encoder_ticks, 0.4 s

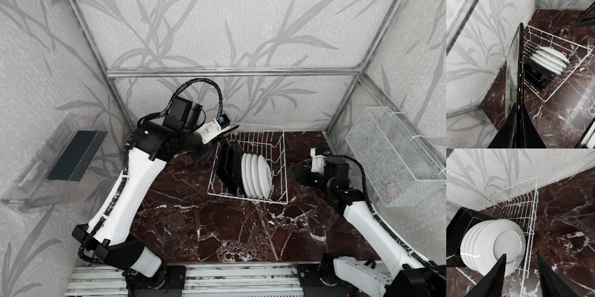R joints 5 61 40 -13 -13 22, 335 -237 199, 78 30 -54, 5 -90 -43, 46. L joints -31 89 117 -74 1 34, 319 112 390, 59 -36 -72, -78 -50 -38, 6. Camera -114 66 876, 64 -1 -77, -1 -100 0
2102,2742,2501,1904,1899,2295,46,1698,3063,3378,1206,2059,2433,6

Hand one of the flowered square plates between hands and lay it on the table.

2111,2697,2755,1476,1609,2555,45,1554,2770,2955,1586,2012,2705,0
